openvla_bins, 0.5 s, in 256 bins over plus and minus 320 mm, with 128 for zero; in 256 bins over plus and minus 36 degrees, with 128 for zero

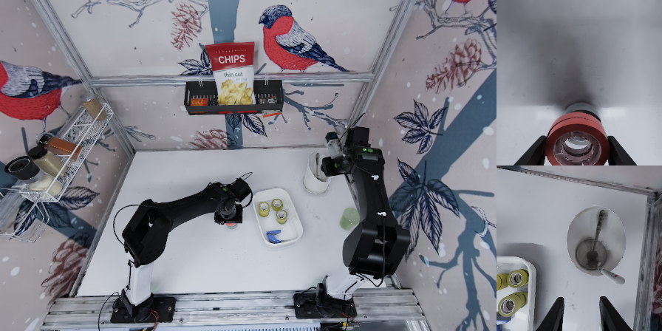R 299 7 836, -12 11 99, 98 -17 14, 32. L -74 218 908, 1 49 87, 100 1 -2, 54. Camera 886, -1 -64 -77

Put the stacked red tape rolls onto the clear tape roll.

128 128 128 128 128 128 95 128 128 128 128 128 128 122
